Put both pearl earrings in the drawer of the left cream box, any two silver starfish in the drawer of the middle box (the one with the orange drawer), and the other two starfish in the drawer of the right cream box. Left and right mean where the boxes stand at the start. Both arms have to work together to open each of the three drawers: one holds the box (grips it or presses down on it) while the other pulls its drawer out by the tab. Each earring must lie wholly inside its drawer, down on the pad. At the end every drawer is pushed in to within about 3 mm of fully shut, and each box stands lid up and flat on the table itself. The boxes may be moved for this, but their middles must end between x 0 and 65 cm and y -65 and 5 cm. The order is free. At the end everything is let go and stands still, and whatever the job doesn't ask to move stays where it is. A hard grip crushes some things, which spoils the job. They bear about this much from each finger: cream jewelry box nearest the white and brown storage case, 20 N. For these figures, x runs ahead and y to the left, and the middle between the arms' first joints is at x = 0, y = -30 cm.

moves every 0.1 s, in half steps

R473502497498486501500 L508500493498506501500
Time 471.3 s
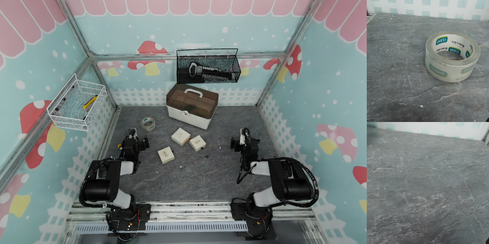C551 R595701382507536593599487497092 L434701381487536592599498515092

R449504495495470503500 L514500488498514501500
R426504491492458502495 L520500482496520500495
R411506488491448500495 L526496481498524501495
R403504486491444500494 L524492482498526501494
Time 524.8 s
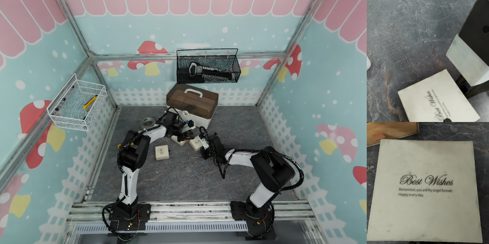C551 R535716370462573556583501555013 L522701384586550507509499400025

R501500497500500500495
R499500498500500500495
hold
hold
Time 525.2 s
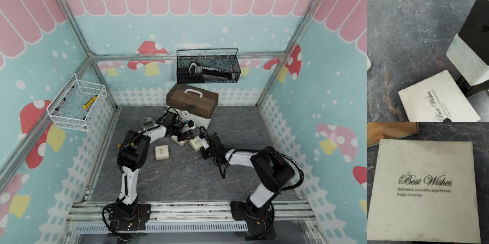C551 R535716370462573556583501555011 L522701384586550507509499400025

R501500497500500500507
R502490499 L504500502
R504480500500496500500 L506500503500502500500
R528480509500484500500 L510502506
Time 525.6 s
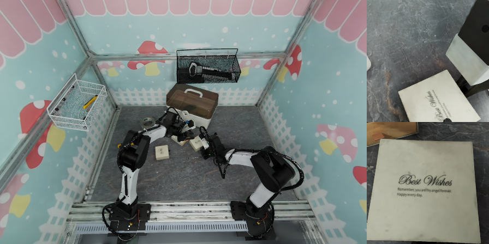C551 R536716370462574556583501556011 L522701384586550507509499400025

R552480519500472500500 L516502507500504500500
R566482527502460499500 L519504510500506500500
R561482523503450501500 L520508511500506500500
R547482517503442501500 L520518507497508502500
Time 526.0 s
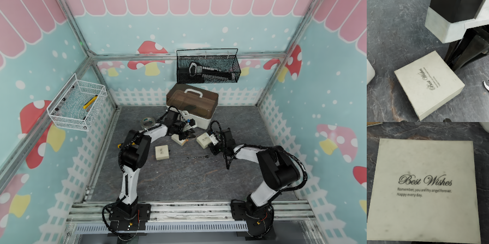C551 R550715376457574551577501564011 L524699385587549507508502400025

R534486511504440502500 L518520504495508503500
R519496501501448502500 L515518503495506503500
R513504490497452502500 L517516502494506501500
R509504488497458502500 L518516504494508501500
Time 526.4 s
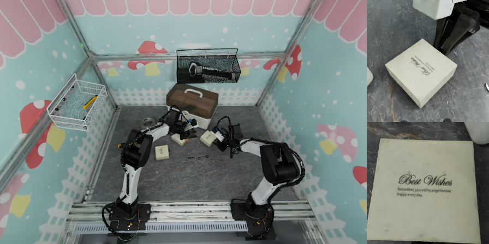C551 R556714380448574543563499577011 L527700386587550505505501400025

R508502491498464504500 L518518504496508500500
R504504486498474504500 L518520504494508501500
R495510482496480505500 L519520501494508501500
R490510483496484505500 L520518503495508503500
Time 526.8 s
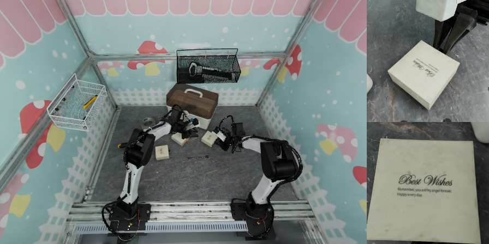C551 R558715381445574538556499583011 L529700387587550503503502400025

R490508487496488505500 L519518501495508503500
R491506489496490505500 L519520501494508501500
R492504491496492505500 L519520501494508501500
R493502492497492506500 L513522499494508501500
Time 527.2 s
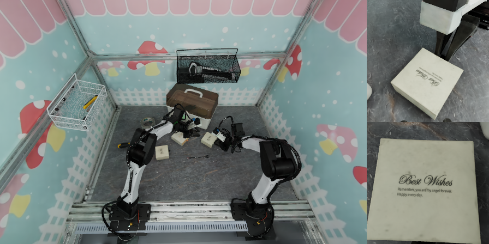C551 R558716380444574537554499584011 L532701388587550501500502400025

R493500492497494506500 L508520498494506501500
R493500492498494504500 L504516495494504501500
R493500492498494504500 L502516496494504501500
R493500492498494504500 L503514498496504500500
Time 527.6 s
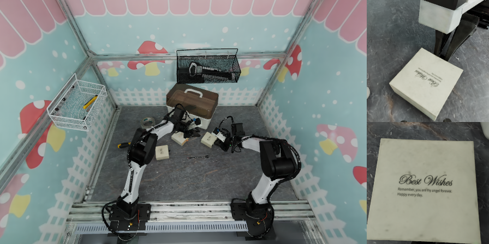C551 R558716380443574536553500585011 L532701388587550500499501400025

R493500492498494504500 L503514498
R496500493 L503514498
R497500495 L501510497
L502504499
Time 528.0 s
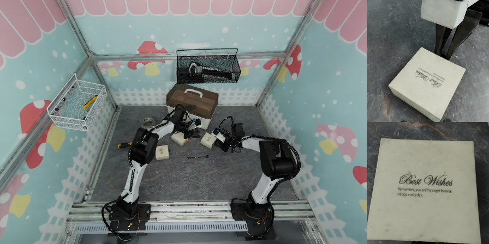C551 R557716379441573534551501586011 L532703388586550498498499400025

hold
hold
hold
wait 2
L524510498
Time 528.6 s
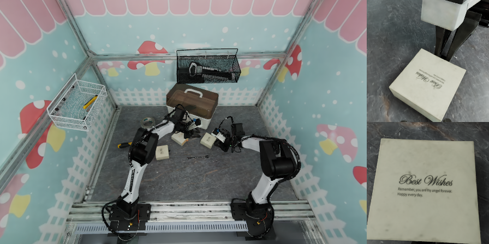C551 R557716379441573534551502586011 L533703388587550498498499400025

L547520498500502500500
L564536500
L566546504501502502500
L540546510
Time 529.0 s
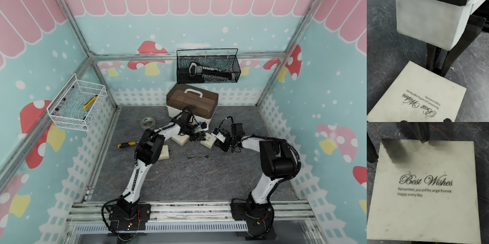C551 R557716379441573534551502586011 L543709385586550492492498400025

L514540517504494502500
L499526519504492502500
L494528517502490503500
L493528516500490504500
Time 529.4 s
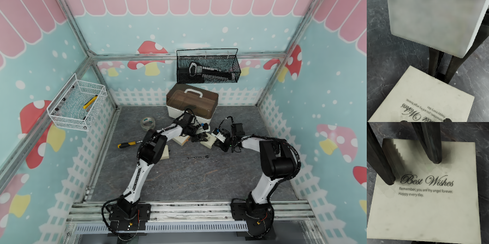C551 R557716379441573534551502586011 L545711386587548493492500400025

L489528513500490504500
L488528511498492505500
L487528510497492506500
R523498487 L486528508497492506500
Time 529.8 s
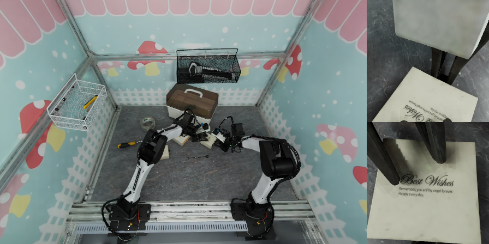C551 R557716379441573534551502586011 L545711386588547493492501400025

R543500474 L488526507497492506500
R558500460 L490528506497492506500
R566500451 L489526501495494507500
R555500455 L488526500494494510500
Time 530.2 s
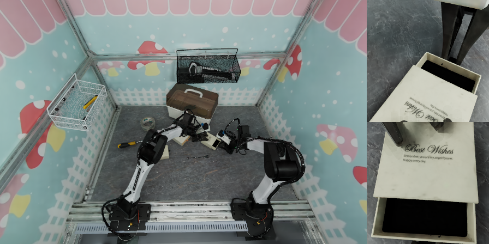C551 R565716375440572534551503586011 L546711387588546495493502400025

R544500464 L487524498494496510500
R530500472 L487524498494496510500
R523500476 L490524499495496507500
R517498481 L490522499495496507500
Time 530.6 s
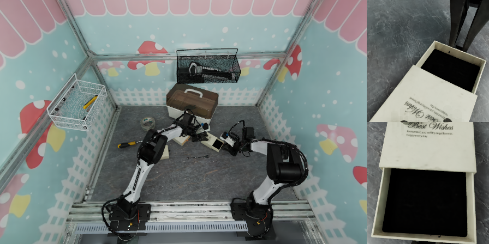C551 R569716372440572534551503586011 L546711387588546495493502400025

R513500483 L490522499495496507500
R510498485501502497517 L490520499497496506500
R510500485501502497517 L490520499497496506500
R507500484500500496510 L490520499495496507500
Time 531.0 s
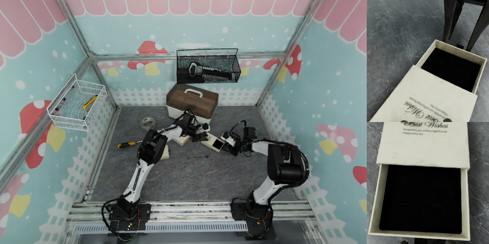C551 R570716373440572535552501585026 L546711387589546495493502400025

R504504482 L490520499495498507500
R503504480 L490520499495498507500
R501504481 L490520499495498507500
R506476474495500496500 L490520499495496507500
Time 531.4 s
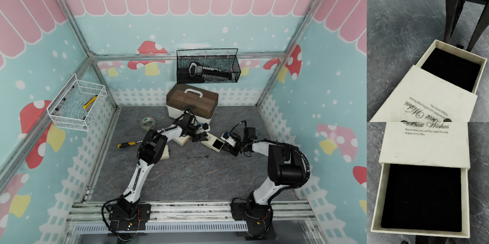C551 R570715372441572536551500586026 L546711387589546495493502400025

R510450469495500496500 L490520499495496507500
R509452474495500496500 L490520499495496507500
R485466465490500490500 L490520499496498509500
R462482453484500484500 L490520499495498507500
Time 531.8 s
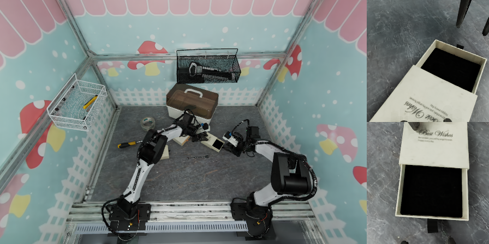C551 R570708367443574535551499586026 L546711387589546495493502400025

R445486439480500477500 L490520499495496507500
R459492452483502482500 L490520499495496507500
R464500449482506480500 L490520499495496507500
R464508445478508478500 L490520499495498507500
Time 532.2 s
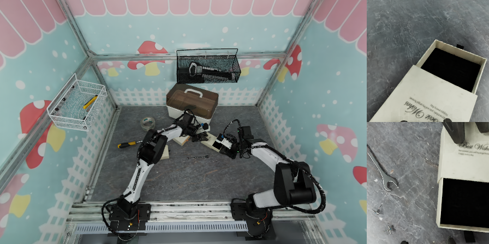C551 R561705360449581529548499588026 L546711387589546495493502400025

R449502435478506473500 L490520499495498507500
R464500449483506478500 L490520499495498507500
R471500452483510478500 L490520499495496507500
R465498455483512475500 L490520499495496507500
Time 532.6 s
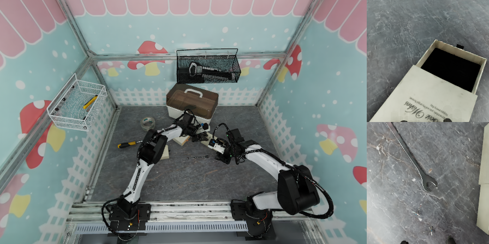C551 R553706350458588520546502589026 L546711387589546495493502400025

R450490448487508473500 L490520499495496507500
R461486464491508480500 L490520499496498509500
R467490466490512478500 L490520499495498507500
R464494461488512475500 L490520499495496507500
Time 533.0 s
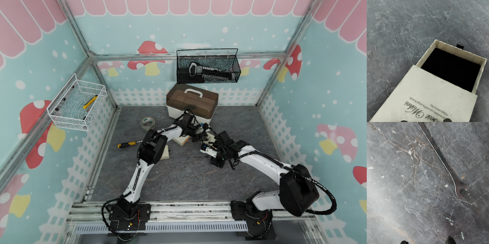C551 R545704342467593516545501589026 L546711387589546495493502400025

R448498449488508470500 L490520499495496507500
R462504462489508476500 L490520499495496507500
R469510462488512475500 L490520499495498507500
R465510458489512472500 L490520499495498507500
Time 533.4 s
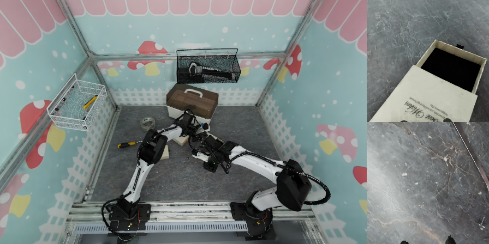C551 R537704335477597510544501590026 L546711387589546495493502400025

R452508451489510472500 L490520499495498507500
R458506459492508477500 L490520499495496507500
R473506469493510479500 L490520499495496507500
R480506472493510479500 L490520499495496507500
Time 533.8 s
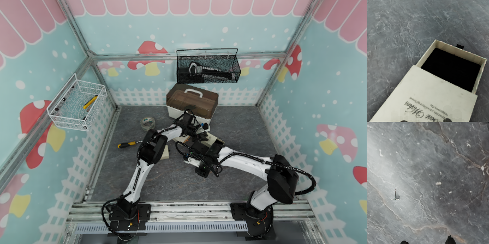C551 R529705328485599505544502590026 L546711387589546495493502400025

R478506473494508481500 L490520499495498507500
R479506475495506482500 L490522499495498507500
R486506480496506484500 L490520499495498507500
R489506485498506485500 L490520499495496507500
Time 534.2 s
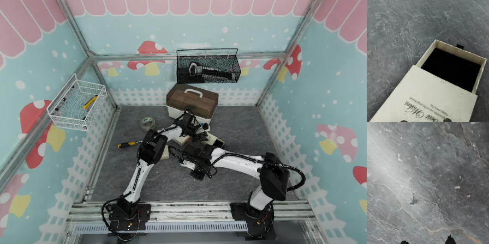C551 R525706323491600502545502589027 L546711387589546495493502400025

R490506487498504485500 L490520499495496507500
R490504487498504488500 L490520499495496507500
R490504490498502488500 L490520499495498507500
R491504489498502488500 L490520499495498507500
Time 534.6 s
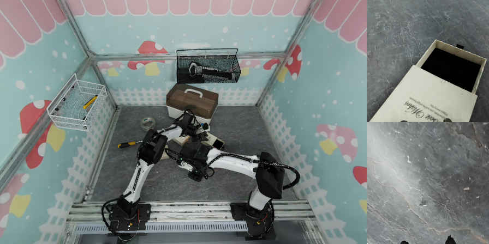C551 R523706321495600500545502589027 L546711387589546495493502400025

R492506491499502489500 L490520499495496507500
R499506494500502491500 L490520499495496507500
R502504496500502491500 L490520499495496507500
R502504499501502493500 L490520499495498507500
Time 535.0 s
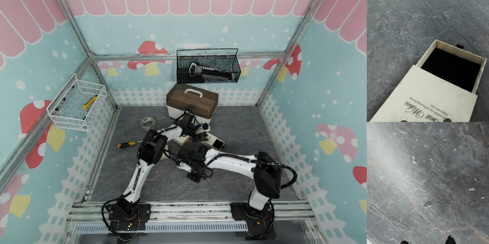C551 R522706320496600499545502589027 L546711387589546495493502400025

R502504499501502493500 L490520499495498507500
R500504500501502493500 L490520499495496507500
R500504500502502495500 L490520499495496507500
L490520499495496507500
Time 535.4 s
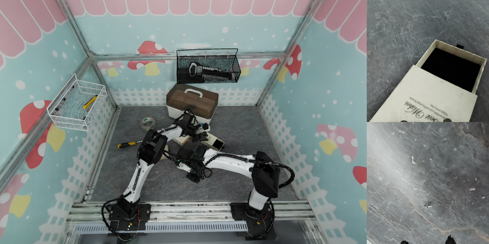C551 R522707320498600499546501589027 L546711387589546495493502400025

L490520499495498507500
L490520499495498507500
L490520499495498507500
L490520499495496507500
L490520499495496507500
L490520499495496507500
R494524501507500512500 L490520499495498507500
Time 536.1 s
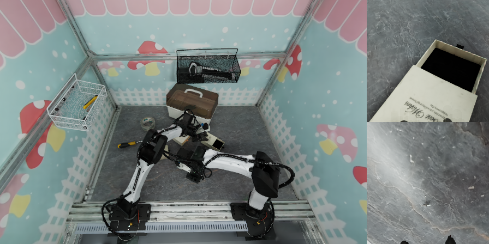C551 R522707320499600500547500588027 L546711387589546495493502400025

R489546501512498525500 L490520499495498507500
R491562500513498527500 L490520499495496507500
R482554505514500529500 L490520499495496507500
R467532514513500527500 L490520499495496507500
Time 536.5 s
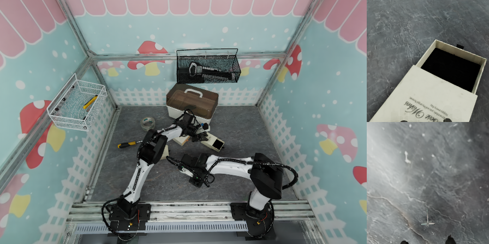C551 R524717319494600503546500589027 L546711387589546495493502400025

R468520513510500522500 L490520499495498507500
R475510509507500517500 L490520499496498509500
R485510506504500511500 L490520499495498507500
R494510501502500508500 L490520499495496507500
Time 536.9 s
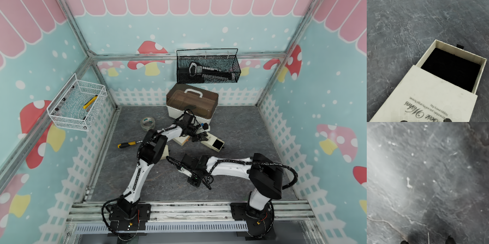C551 R521719321487599506546500589027 L546711387589546495493502400025

R497510499 L490520499495496507500
R501510497500500504495 L490520499495496507500
R501508497499500503495 L490520499495498507500
R502506496501500502494 L490520499495498507500
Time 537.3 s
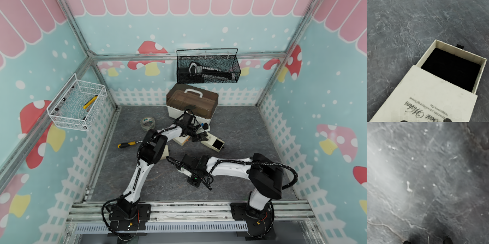C551 R520719321486599507546500589022 L546711387589546495493502400025

R502506496501500502494 L490520499495498507500
R502506496499500503494 L490520499495496507500
R503504498501500502494 L490520499495496507500
R500500500501500502494 L490520499495496507500
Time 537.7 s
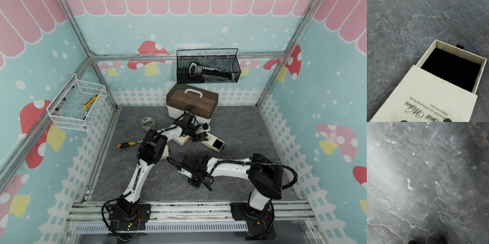C551 R521720320486599507546500589013 L546711387589546495493502400025

R498498501501500502495 L490520499495498507500
R498496501501500502495 L490520499495498507500
R500498500501500502495 L490520499495498507500
L490520499495496507500
